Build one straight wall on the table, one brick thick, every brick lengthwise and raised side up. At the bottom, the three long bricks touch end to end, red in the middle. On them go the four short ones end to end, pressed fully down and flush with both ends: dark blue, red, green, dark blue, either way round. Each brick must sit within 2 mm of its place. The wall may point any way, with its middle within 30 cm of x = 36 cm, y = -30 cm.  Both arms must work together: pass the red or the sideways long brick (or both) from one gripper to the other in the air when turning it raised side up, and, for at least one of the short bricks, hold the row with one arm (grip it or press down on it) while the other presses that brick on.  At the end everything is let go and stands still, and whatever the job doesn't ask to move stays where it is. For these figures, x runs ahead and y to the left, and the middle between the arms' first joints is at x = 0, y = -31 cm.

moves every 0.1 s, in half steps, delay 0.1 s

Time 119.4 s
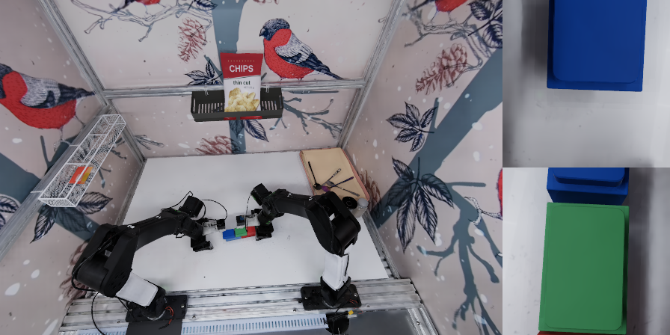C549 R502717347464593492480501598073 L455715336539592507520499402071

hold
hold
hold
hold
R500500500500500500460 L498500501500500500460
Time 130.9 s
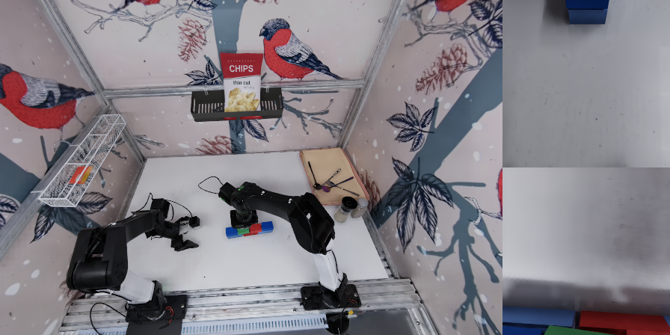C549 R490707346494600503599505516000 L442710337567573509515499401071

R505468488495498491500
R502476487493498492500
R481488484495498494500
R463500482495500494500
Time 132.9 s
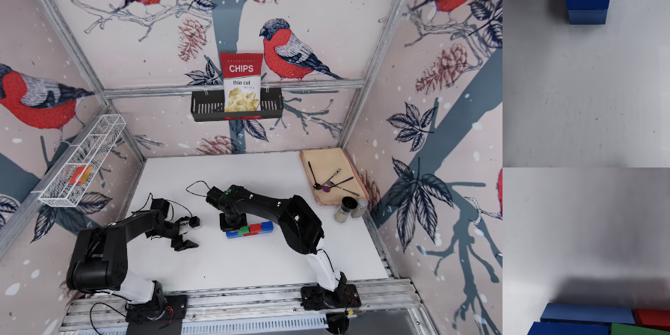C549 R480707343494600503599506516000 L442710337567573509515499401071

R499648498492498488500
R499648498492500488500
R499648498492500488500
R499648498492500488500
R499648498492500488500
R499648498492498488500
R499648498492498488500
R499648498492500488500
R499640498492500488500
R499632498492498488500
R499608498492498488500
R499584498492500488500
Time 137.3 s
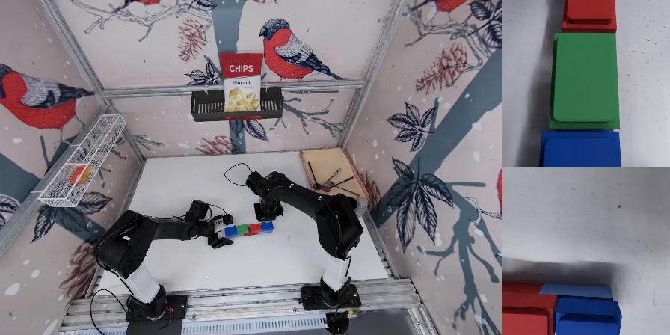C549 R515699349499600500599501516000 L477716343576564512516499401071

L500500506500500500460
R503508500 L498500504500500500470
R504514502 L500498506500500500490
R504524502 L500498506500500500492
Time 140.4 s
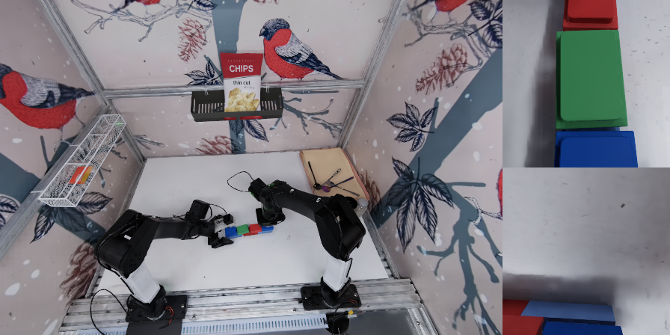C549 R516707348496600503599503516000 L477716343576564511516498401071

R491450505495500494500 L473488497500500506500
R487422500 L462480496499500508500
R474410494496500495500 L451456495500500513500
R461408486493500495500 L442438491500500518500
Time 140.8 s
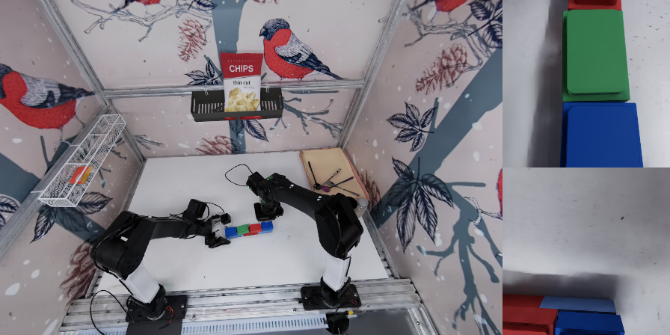C549 R514699350496600503599503516000 L473715343574566511517497401071

R454418477492500494500 L436426484497500524500
R455438473489502491500 L431426472494502529500
R471470472487504488500 L435444461489502530500
R482486476487506488500 L438460453485502531500
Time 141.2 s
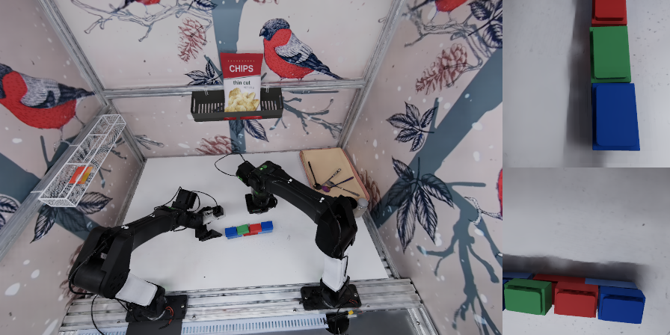C549 R505683350494600505598505519000 L465701345569571514517503402071

R494500484488506489500 L450486451484502527500
R498504489491506492500 L459500459486502520500
R498508494495504494500 L471506469489502515500
R495510497496504495500 L482504482494500511500
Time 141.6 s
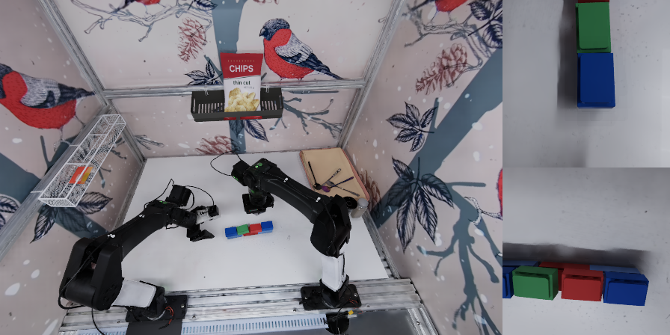C549 R504681347497600502598503518000 L459697340561578510516499401071

R493510498 L489500491498500507500
R493510498 L493498495
R494508500 L495496497
R496506501 L496496498
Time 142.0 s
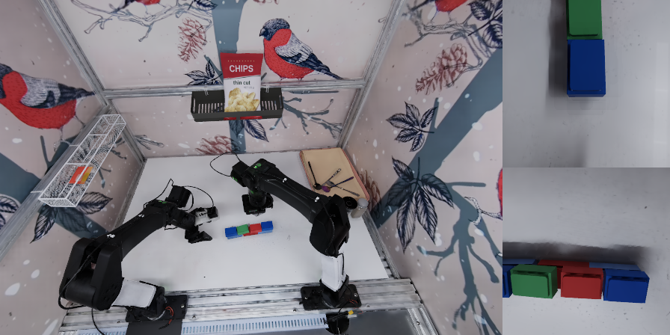C549 R504682347498600500599502517000 L457697339560580507516497401071

L496496498
L497496500
hold
hold
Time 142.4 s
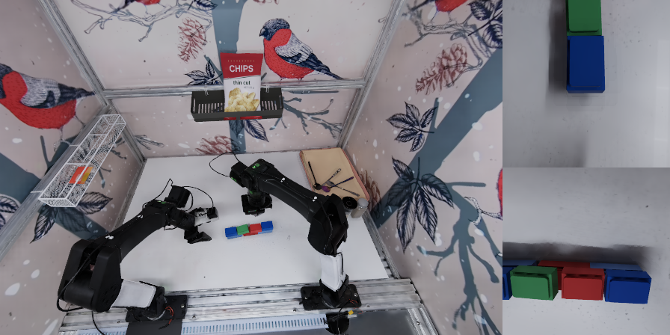C549 R504682347499600500599501516000 L457697338559581508516498401071

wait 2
R504502502498492501540
R508506503497488503540
R522512504495470507540
R534520505491456511533
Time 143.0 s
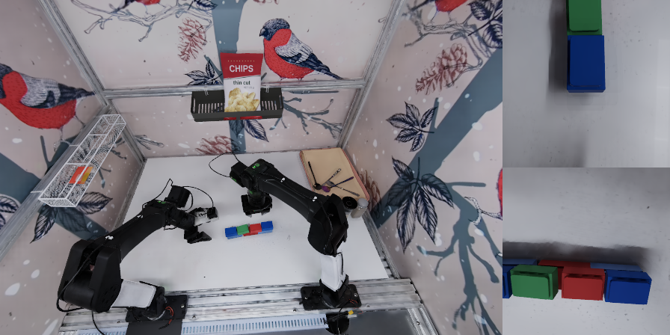C549 R504683347499600500598501519042 L457697339558581508516498401071

R548530506490436519526 L510500502500500503500
R552524508492420531510 L520502504498502504500
R553520507498406541500 L546506513495500512500
R549518508504398547500 L570512516489500518500
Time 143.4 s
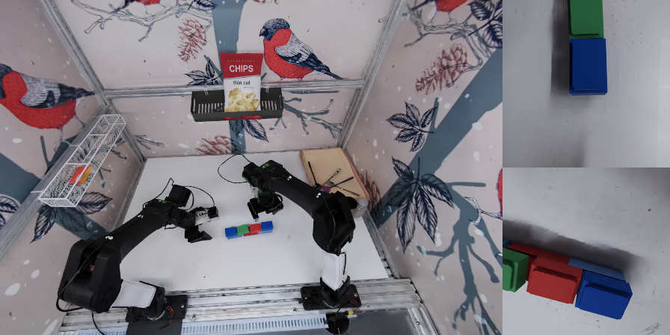C549 R514689348496600491590507543071 L458696339558581509515500401071

R545522509512394551500 L601524522487496525500
R540526510517392554500 L614530525486490530500
R539526511524394556500 L610532524491484532500
R537524513530394556500 L596532523494482529500
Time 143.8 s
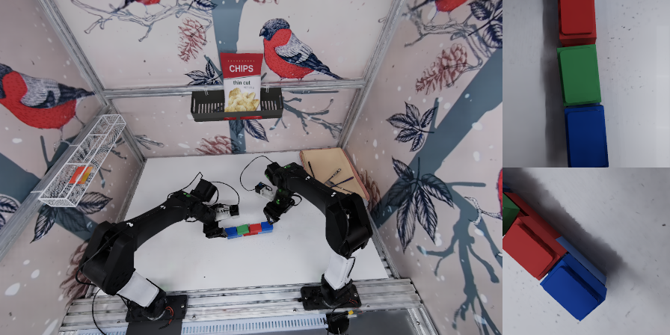C549 R525695350483597486561522576071 L476696342549587503509499400071

R536522511538398557500 L560530517495480525500
R533520511543400556500 L535530512496482520500
R526514509546410550500 L510548505496484514500
R519508510545420546500 L500566500495488510500
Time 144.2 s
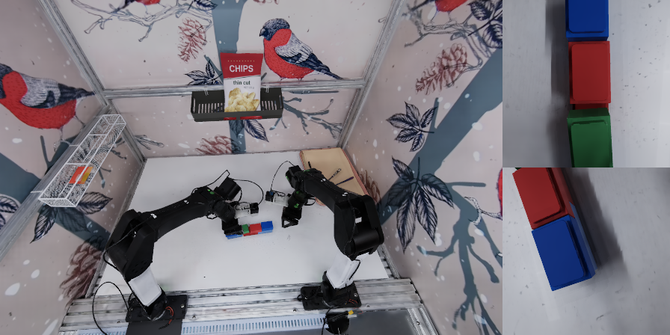C549 R535702352468594486519520596071 L488698345540591506513500401071

R507502505537438537500 L499578498495492507500
R498496501530454529500 L499584496495494507500
R490492498522470523500 L500580497495496504500
R489488494514482519500 L502572499497496503500
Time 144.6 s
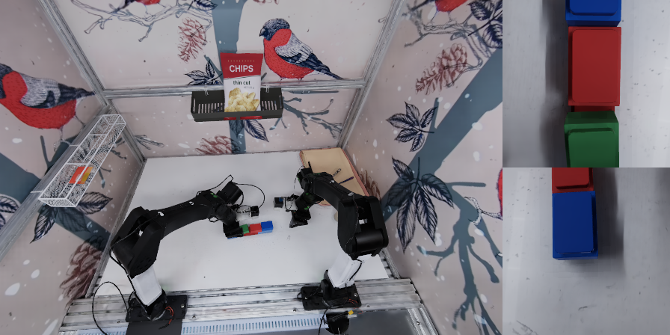C549 R538704354460591490491507599071 L487705345538593505516499401071

R489488494509488516500 L503564497
R491488492506492513500 L502560496
R492488491505496512500 L500554494
R492488491502498511500 L499548493495496504500
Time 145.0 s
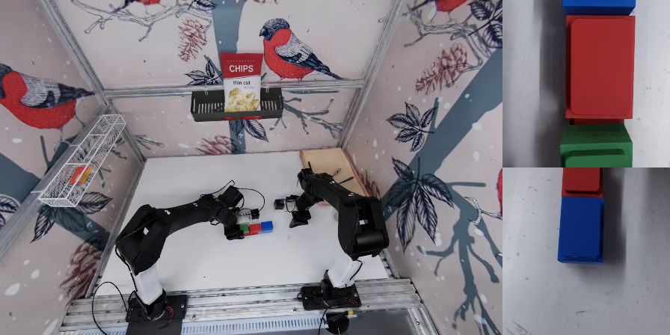C549 R537704355457590491484503599071 L488711346538592506516500401071

R493490492502498509500 L499542493495496504500
R493494495501498507500 L498538491495496504500
R496500495 L496536490495496504500
L495534488494496505500
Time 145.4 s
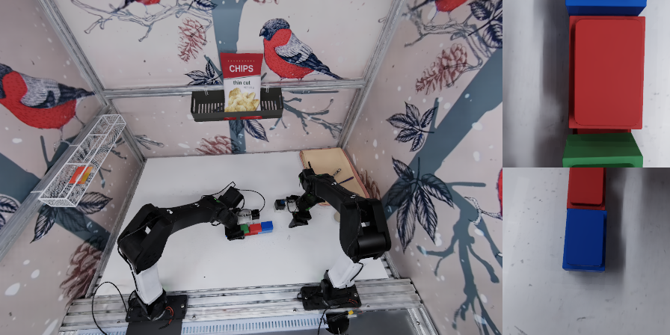C549 R536702354454588491483501599071 L488713346538592507516501401071

L494534487494496505500
L494534487494496505500
L495530488494498505500
L496518493
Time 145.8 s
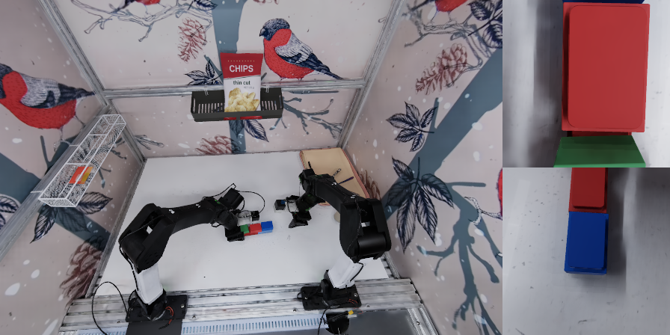C549 R536702354453588491483501599071 L487715345537593506517499401071

L500504500
hold
hold
hold
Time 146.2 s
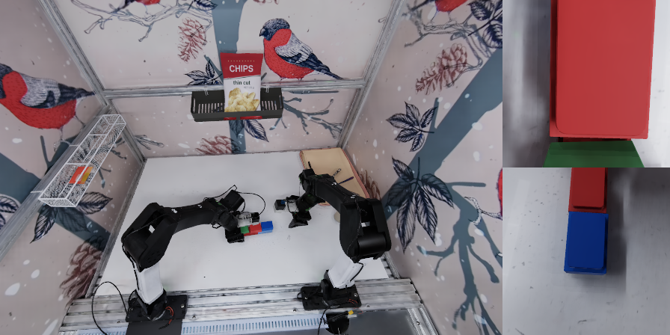C549 R536702354453588491483501599071 L487717345536593505517498402071

L500498500500500500460
L500498500500500500460
L500498500500500500475
hold
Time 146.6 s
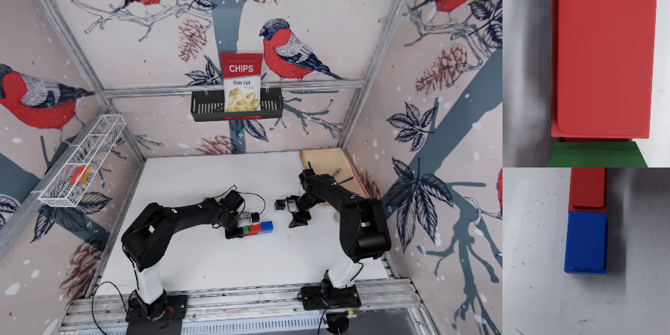C549 R536702354453588491483501599071 L487717345536593505517498402032

hold
hold
L500498500500500500507
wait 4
L500498500500500500540
L500498500500500500540
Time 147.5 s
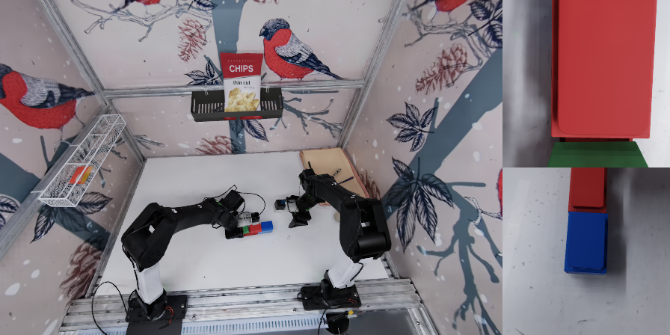C549 R536702354453588491483501599071 L487717345536593505517498402040

L500498500500500500524
hold
hold
hold
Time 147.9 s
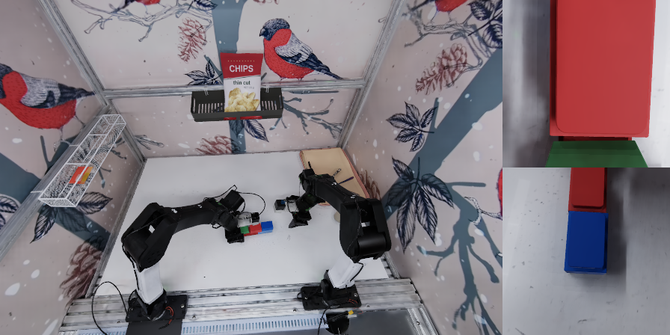C549 R536703354453588491483501599071 L487717345536593504517498402071

hold
L494498500
L489498499
L472498495
L457496493
L438492490
L430492492
L429492488
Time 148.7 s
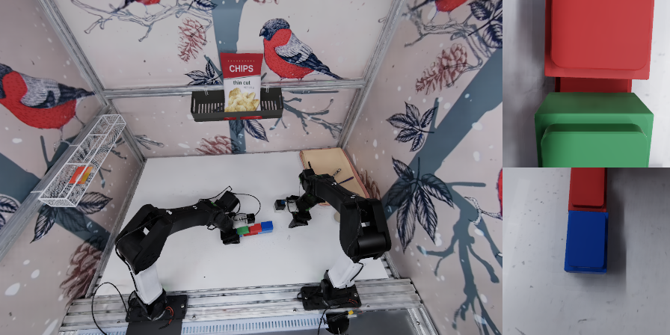C549 R536703354453588491483501599071 L481717343535594505519498402071

L430492484502506496500
L437492483500508494500
L444492485502508493500
L461494486500508494500
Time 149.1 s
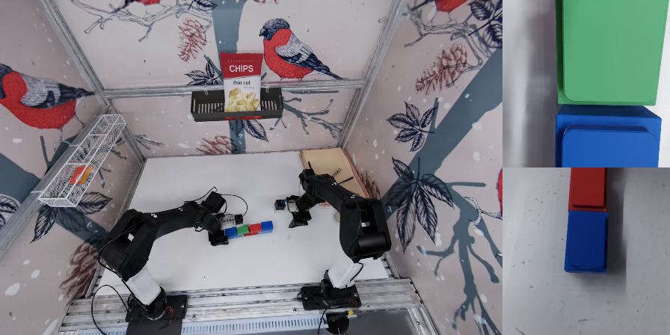C549 R536703354453588491483501599071 L470716342535594506520499402071

L473496487500508494500
L488496489500508494500
L494498490499506496500
L498496491499504496500
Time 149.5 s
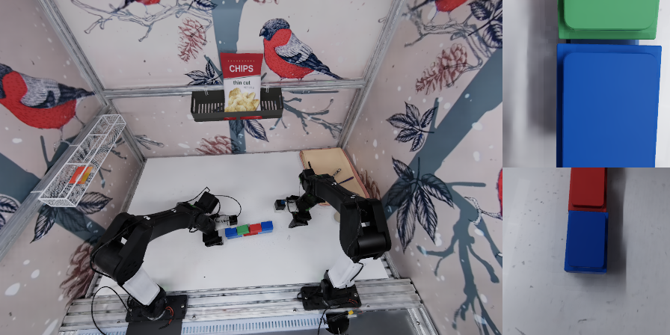C549 R536703354453588491483501599071 L465716341535593506519500402071

L499498493499504496500
L499498493499504496500
L499498493499504496500
L498498494
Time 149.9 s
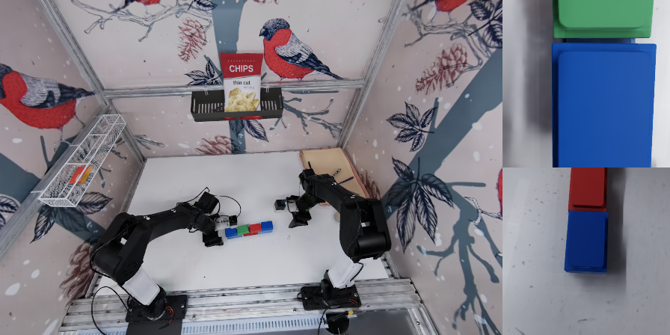C549 R536703354453588491483501599071 L465716341535593506518500402071

L499498496
hold
hold
hold
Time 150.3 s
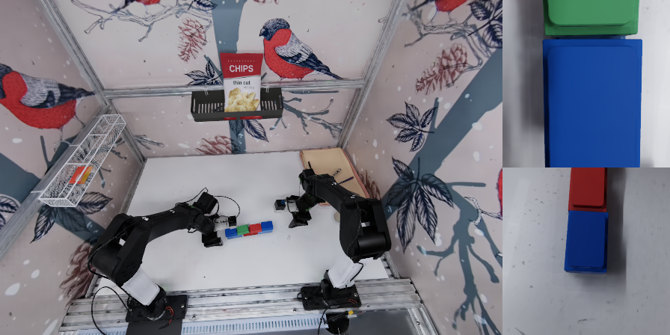C549 R536703354453588491483501599071 L465716340537593505517499401071

hold
hold
L498500501500500500460
L498500501500500500460
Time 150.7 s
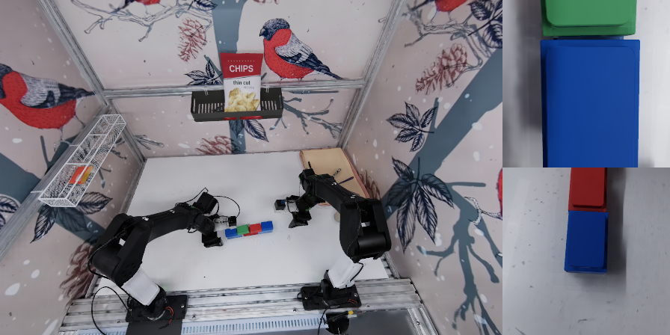C549 R536703354453588491483501599071 L465716340537593505517499401063

L498500501500500500462
L500500500500500500483
L500500500500500500491
hold
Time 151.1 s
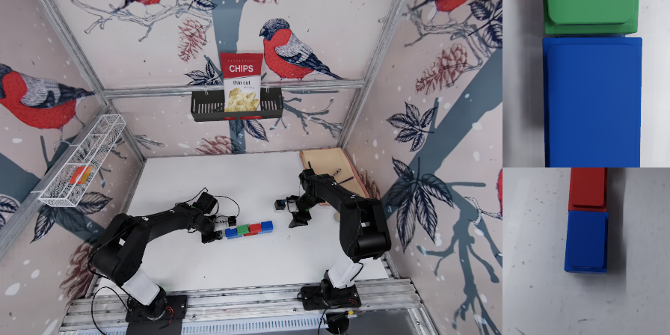C549 R536703354453588491483501599071 L465716340537593505517499401016

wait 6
L503500500
L507502502
L513504502
L520506504
L524506506
L528506508
L530506511
L531504515
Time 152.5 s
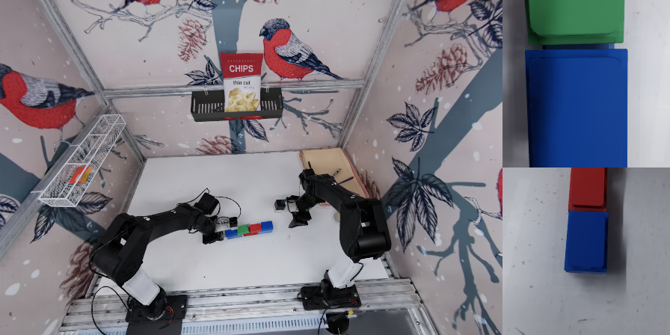C549 R536703354453588491483501599071 L467716339537593504516498401016

L533502517
L531502518
L530502519
L527502519
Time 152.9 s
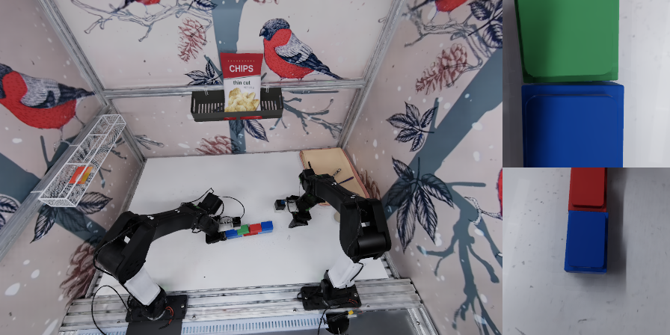C549 R536703354453588491483501599071 L470716339537593503516497401016

L523502517
L520504517
L517504517
L514504517
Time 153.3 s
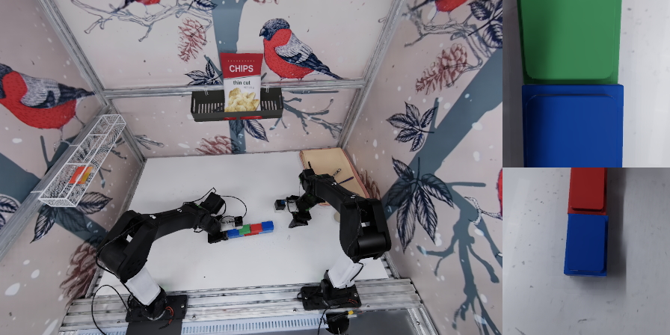C549 R536703354453588491483501599071 L472716340538593503516497401016

L512504516
L512504516
L512502516
L510502515
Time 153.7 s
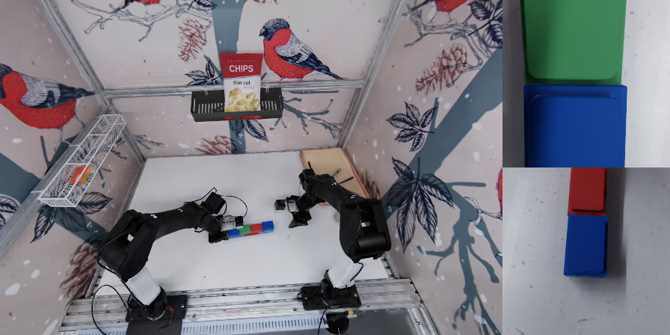C549 R536703354453588491483501599071 L472716340538593503516497401016

L506500510
L502500506
hold
hold
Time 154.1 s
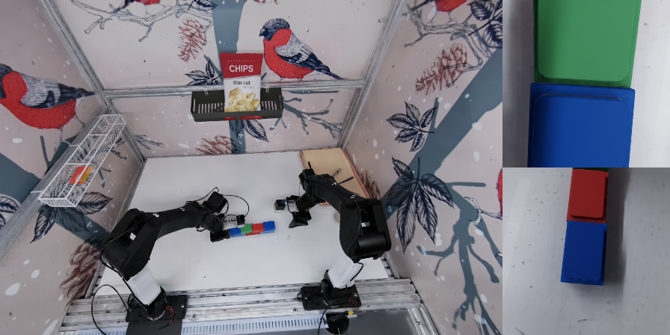C549 R536703354453588491483501599071 L473716342537593505517499402016

hold
hold
R496500498497506497460 L496500498499500498540
R490498498493510495460 L490500498497500500540
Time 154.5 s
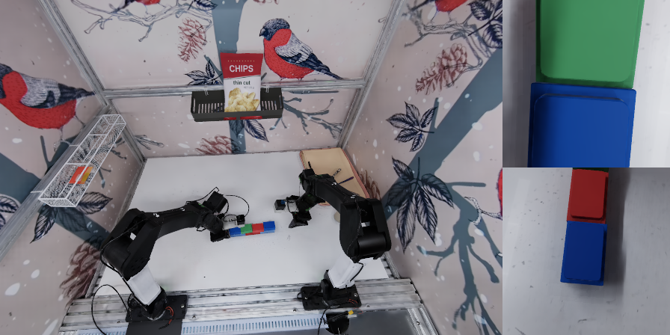C549 R536703354453588491483501599071 L473716342537593505517499402016

R478498496485522489460 L479482497497500497538
R464496494477534483468 L471466494498502494517
R444494493469550474476 L459430493500502487509
R435490495466566466500 L454394490499504480500
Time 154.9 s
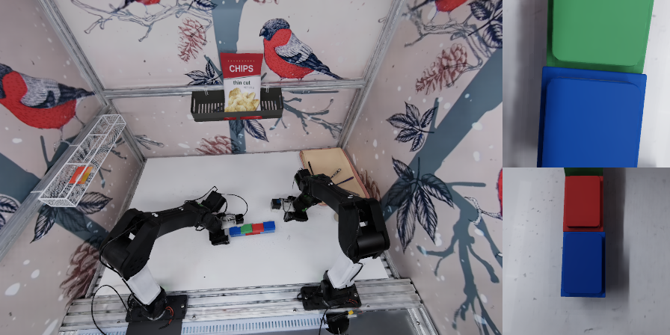C549 R533703352457590489492508599001 L471715343537593505519498402071

R430490492465582459500 L456388485501506470500
R431492491465592456500 L459400477500508466500
R431492491471600454500 L463458469500508463500
R433492492476604454500 L468506466499510462500
